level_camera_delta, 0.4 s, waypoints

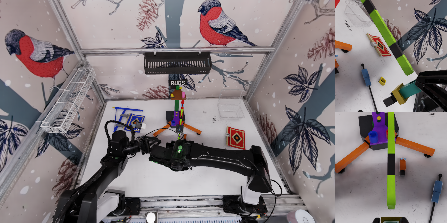R 45 654 353, 10 63 77, 99 0 -14, 16. L -58 663 373, 93 13 35, 33 -69 -64, 44. Camera 876, -1 76 65, 100 1 0

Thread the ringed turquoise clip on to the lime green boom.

R501498503502500501484 L500500500500500500501
